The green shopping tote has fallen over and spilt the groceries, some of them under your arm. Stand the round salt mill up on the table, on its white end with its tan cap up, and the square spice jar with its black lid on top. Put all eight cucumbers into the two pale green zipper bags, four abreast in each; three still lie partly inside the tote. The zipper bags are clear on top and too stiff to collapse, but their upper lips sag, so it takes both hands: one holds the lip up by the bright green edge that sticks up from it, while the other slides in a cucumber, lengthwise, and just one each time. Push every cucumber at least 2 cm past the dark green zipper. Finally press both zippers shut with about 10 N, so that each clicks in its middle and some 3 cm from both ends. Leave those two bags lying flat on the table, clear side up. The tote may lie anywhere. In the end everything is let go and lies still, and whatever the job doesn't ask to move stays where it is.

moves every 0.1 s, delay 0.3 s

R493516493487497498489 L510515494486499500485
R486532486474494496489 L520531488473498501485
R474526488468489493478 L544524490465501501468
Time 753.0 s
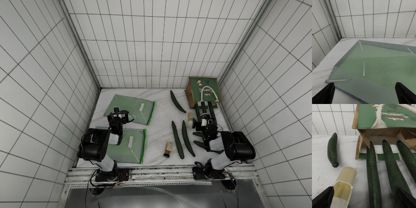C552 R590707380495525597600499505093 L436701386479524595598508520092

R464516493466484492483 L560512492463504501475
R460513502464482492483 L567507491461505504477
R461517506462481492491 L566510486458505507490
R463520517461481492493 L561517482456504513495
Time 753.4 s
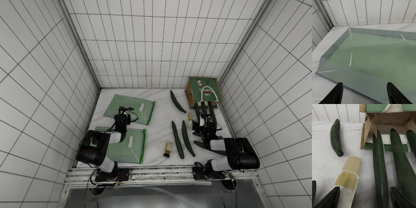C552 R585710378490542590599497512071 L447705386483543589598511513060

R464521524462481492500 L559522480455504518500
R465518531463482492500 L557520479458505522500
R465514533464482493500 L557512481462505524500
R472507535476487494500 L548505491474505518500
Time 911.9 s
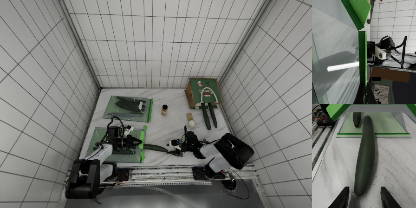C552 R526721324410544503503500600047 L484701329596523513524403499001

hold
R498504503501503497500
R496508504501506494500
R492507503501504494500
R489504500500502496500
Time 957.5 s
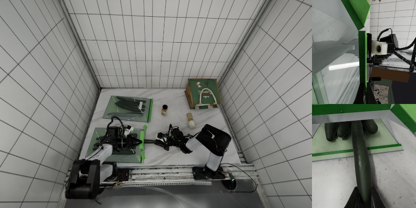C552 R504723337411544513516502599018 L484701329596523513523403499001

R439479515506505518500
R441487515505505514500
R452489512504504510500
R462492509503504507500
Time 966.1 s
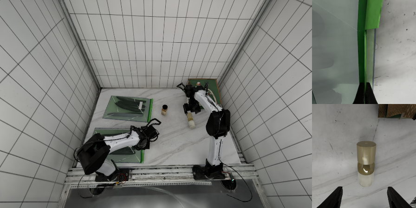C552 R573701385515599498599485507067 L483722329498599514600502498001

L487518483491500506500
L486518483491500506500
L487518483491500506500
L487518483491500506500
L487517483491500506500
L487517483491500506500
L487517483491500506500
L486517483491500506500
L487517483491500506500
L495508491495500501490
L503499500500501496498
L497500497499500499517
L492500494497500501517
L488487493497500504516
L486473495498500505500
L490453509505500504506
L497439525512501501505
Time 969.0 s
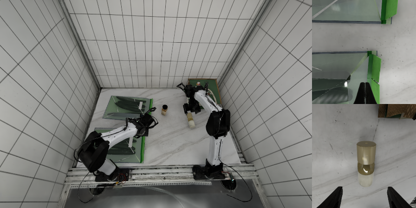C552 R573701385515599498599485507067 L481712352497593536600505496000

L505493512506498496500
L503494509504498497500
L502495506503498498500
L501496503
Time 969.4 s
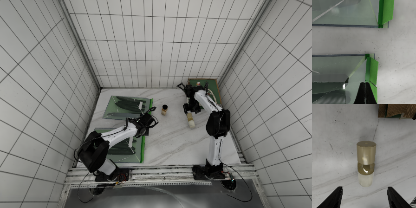C552 R573701385515599498599485507067 L482711353499592539600503496000

L501497502
L501497501
L501497501
L501497501
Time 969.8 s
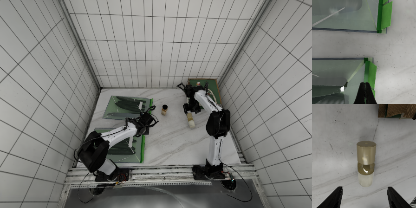C552 R573701385515599498599485507067 L482711355500591541600501498000

L501497500
L501497500
L501498500
hold
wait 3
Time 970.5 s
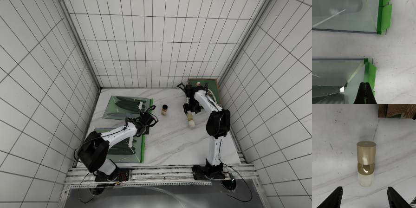C552 R573701385515599498599485507067 L482710356500591542600501499000

L500506500
L500513501
L500524502
L500537502
L498543501
L499542502
L499530503
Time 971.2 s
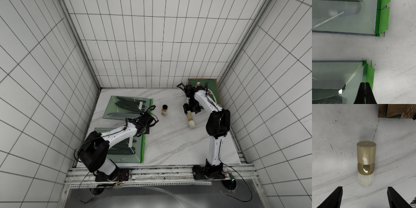C552 R573701385515599498599485507067 L483712356501590543600500499000

L499522503
L498515501
L497514499
L493518493496501503500
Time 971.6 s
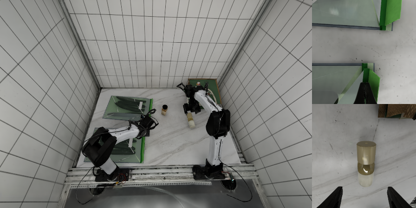C552 R573701385515599498599485507067 L483721357500591542600500499000

L489522486493501504500
L483529477488501507500
L479534469484502509500
L479534468483502509500
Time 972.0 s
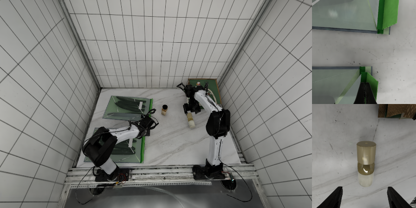C552 R573701385515599498599485507067 L484722357501590543600499499000

L478536466482502509500
L480534467483502508500
L480534467483502508500
L480534468483502508500
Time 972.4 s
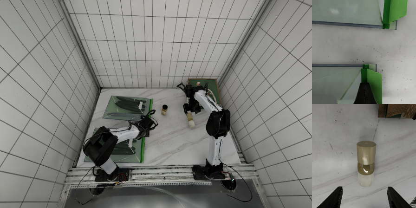C552 R573701385515599498599485507067 L483723356500591542600501499000

L480534468483502508500
L480534468483502508500
L480534468483502508500
L480534467483502508500
L480534467483502508500
L480534468483502508500
L480534468483502508500
L480534468483502508500
L480534467483502508500
L478536464481502509500
L476539460479502510500
L474541457478502511500
L472543454477502511500
L473543454477502511500
L473543454477502511500
L473543454477502511500
L472543454477502511500
L473543454477502511500
L473543454477502511500
L472543454477502511500
L473542454477502511500
L473543454477502511500
L473543454477502511500
L473543454477502511500
L472543454477502511500
L484523474488502507500
L495503495499501502500
L493492493497501503500
L492481490495501503500
L494471495498499502500
L496468501500498501500
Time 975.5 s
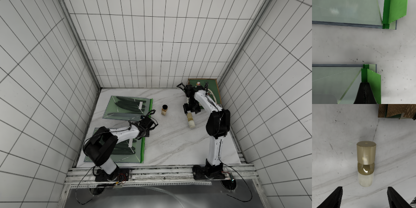C552 R573701385515599498599485507067 L482723356499591541600501499000

L494481487501495501500
L490493472500493502500
L486503446499492503500
L483508428498492503500
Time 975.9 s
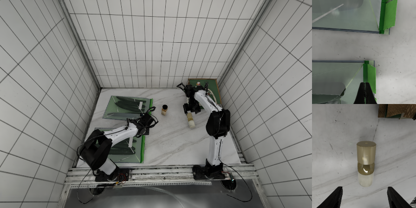C552 R573701385515599498599485507067 L482713356499591542600501500000

L482509420498491503500
L480508421499490503500
L486508424500493501500
L490510426500495500500
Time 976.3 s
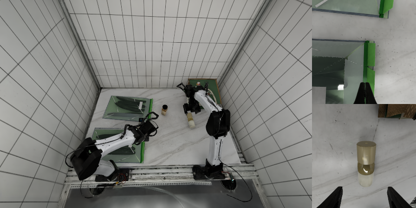C552 R573701385515599498599485507067 L482711341498590544600500503000

L490519447498499502500
L490528469497501505500
L486526490498499506500
L491519495499500505500
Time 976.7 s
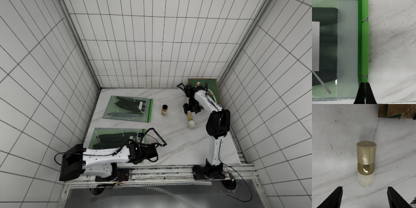C552 R573701385515599498599485507067 L485710315505590544600496498000

L494511497499500503500
L494509497499500503500
L492510497499500504500
L492510497499500505500
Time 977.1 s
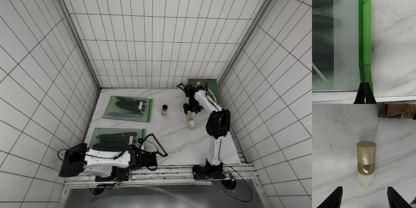C552 R573701385515599498599485507067 L484715311503590543600497499000

L492509498499501504500
L495505498499500503500
L497502499
hold
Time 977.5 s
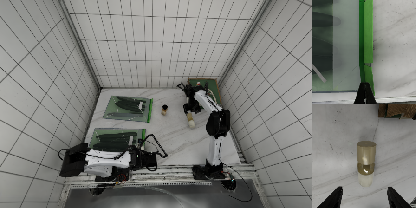C552 R573701385515599498599485507067 L483716311502590543600498499000

hold
L499506499
L499512499
L499518499
L500520500
L503515500
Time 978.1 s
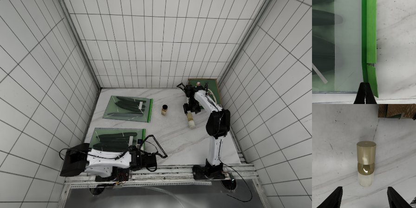C552 R573701385515599498599485507067 L482718310500590543600500499000

L503511500
L502506500
L502505500
L498507498499501500500
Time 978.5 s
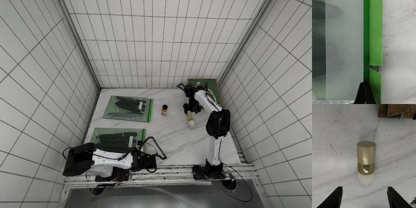C552 R573701385515599498599485507067 L481723310499591542600501499000

L495509496497501502500
L490513492495500504500
L486517489492500506500
L484518487492500507500
L482519487491500508500
L483518487491500507500
L483518487491500507500
L483518487491501507500
L483518487491501507500
L483518487491500507500
L484518486491501507500
L484518486491501507500
L483518487491500507500
L483518487491500507500
L483518487491500507500
L484518487491501507500
L483518487491500507500
R501511511504500500500 L487508493496500504500
R501523521507499501500 L491499499500500502500
R505540525506499501500 L488487499500500504500
R508552526505499501500 L486476498499500506500
R509550520502500500500 L490469496497502506500
